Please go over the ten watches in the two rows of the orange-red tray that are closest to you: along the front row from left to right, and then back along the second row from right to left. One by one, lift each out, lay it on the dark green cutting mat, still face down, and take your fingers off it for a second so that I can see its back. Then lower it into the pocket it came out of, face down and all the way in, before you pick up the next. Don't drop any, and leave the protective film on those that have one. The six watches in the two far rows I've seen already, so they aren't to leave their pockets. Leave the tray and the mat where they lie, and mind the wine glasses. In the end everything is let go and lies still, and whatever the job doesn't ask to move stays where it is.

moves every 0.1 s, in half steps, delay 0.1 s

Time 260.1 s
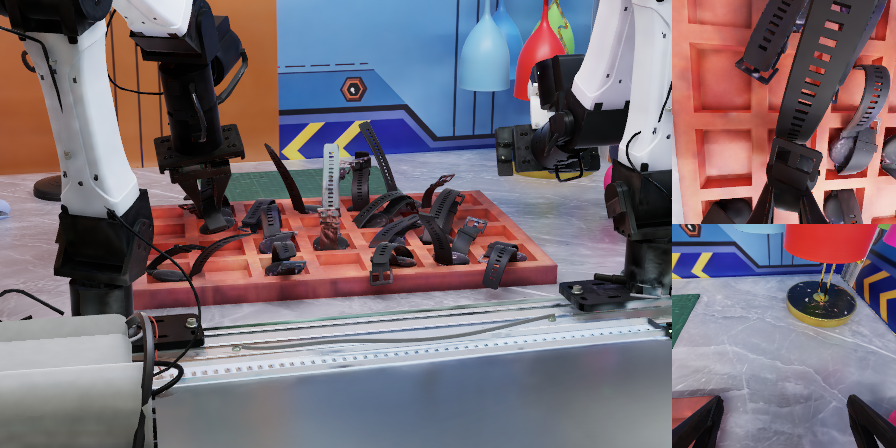C517 R573591635501543590600495502096 L463596576505594533597488521019

L503504507506498501500
L503500507506498501500
L503496507506498501500
L501494506506498501500
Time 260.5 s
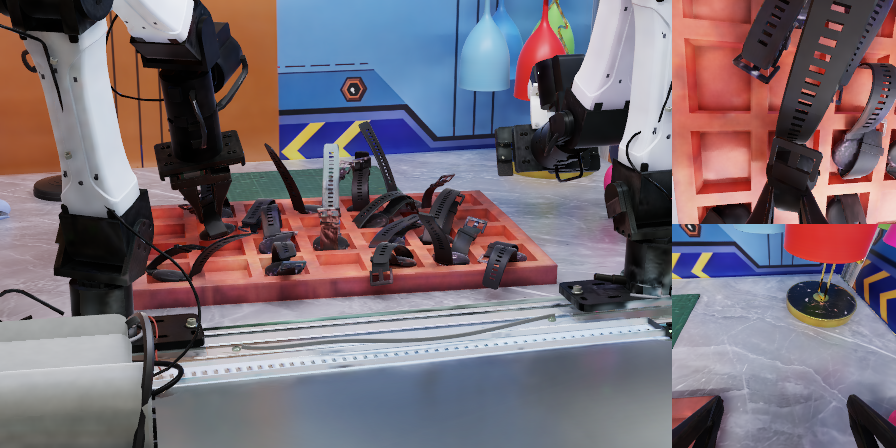C517 R573591635501543590600495502096 L463598576505594533597488521019

L501494506506498501500
L501494504
L501494504
L501494504
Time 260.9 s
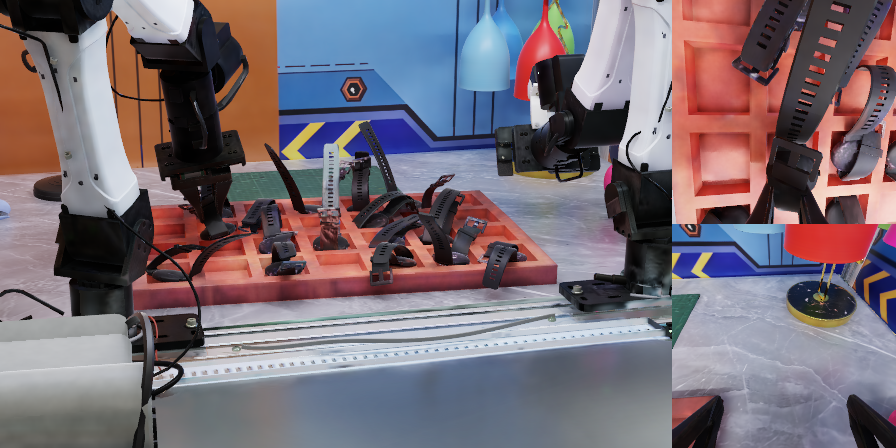C517 R573591635501543590600495502096 L463598576505594533597488521019

L499492504
L500494502
L500494502
L500494502
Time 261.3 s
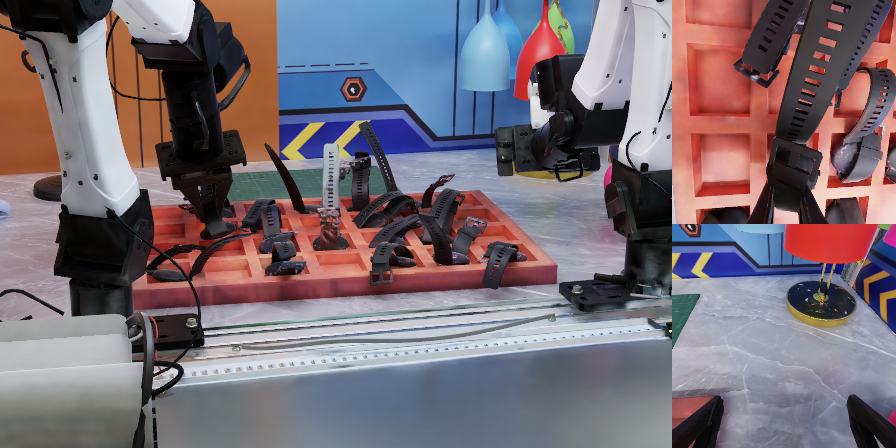C517 R573591635501543590600495502096 L463598576504594535597488522019

hold
hold
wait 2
L500510500500510500500
L502520500500516500500
